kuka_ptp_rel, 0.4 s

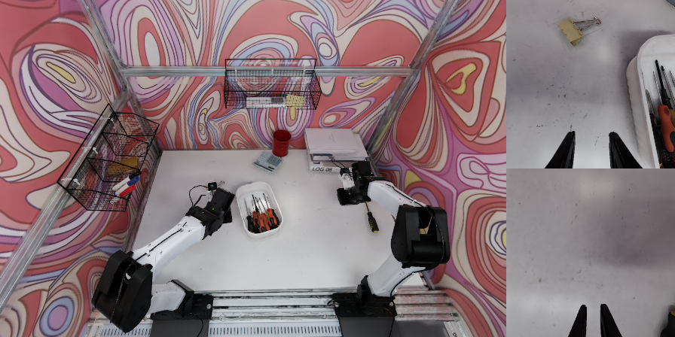R joints -3 98 64 -36 -4 -8, 376 -316 77, 35 4 -94, 9 -100 -1, 12. L joints -30 74 46 -30 -22 -32, 303 195 120, 61 8 -79, 15 -99 2, 30. Camera -129 68 898, 64 -1 -77, -1 -100 0

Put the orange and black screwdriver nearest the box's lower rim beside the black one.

R: PTP_REL {A1 8.39, A2 1.81, A3 3.61, A4 -2.95, A5 2.27, A6 6.47}
R: GRIP(11.6)
L: PTP_REL {A1 10.64, A2 -6.18, A3 -1.24, A4 -2.81, A5 7.99, A6 12.17}
